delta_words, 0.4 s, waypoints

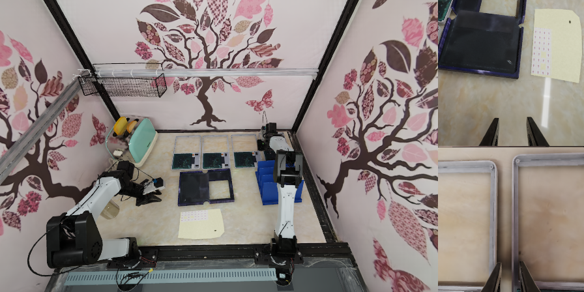R 262 876 717, -6 87 49, 100 4 5, 19. L -286 779 349, 60 80 11, 20 -2 -98, 29. Camera 892, -1 77 64, 100 1 0

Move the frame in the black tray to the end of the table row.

R up 60 near 10 tipaway 1 tipright 1 open 1 L near 1 tipaway 0 close 1
